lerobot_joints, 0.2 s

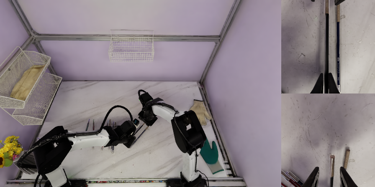R joints 27 112 78 -44 -5 68, 353 -101 50, 15 17 -97, -62 -75 -23, 35. L joints -56 102 57 -17 -8 -13, 249 -15 42, 36 -31 -88, -64 -77 0, 5. Camera -117 -57 906, 63 -2 -78, -1 -100 1
{"right_j1.pos": 26.5, "right_j2.pos": 111.8, "right_j3.pos": 78.0, "right_j4.pos": -43.8, "right_j5.pos": -4.5, "right_j6.pos": 67.7, "right_grip.pos": 38, "left_j1.pos": -55.5, "left_j2.pos": 101.9, "left_j3.pos": 57.3, "left_j4.pos": -16.9, "left_j5.pos": -7.6, "left_j6.pos": -13.1, "left_grip.pos": 6}

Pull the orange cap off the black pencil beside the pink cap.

{"right_j1.pos": 26.6, "right_j2.pos": 114.0, "right_j3.pos": 78.4, "right_j4.pos": -43.8, "right_j5.pos": -4.3, "right_j6.pos": 68.1, "right_grip.pos": 37, "left_j1.pos": -55.5, "left_j2.pos": 101.9, "left_j3.pos": 57.3, "left_j4.pos": -16.9, "left_j5.pos": -7.6, "left_j6.pos": -13.1, "left_grip.pos": 0}
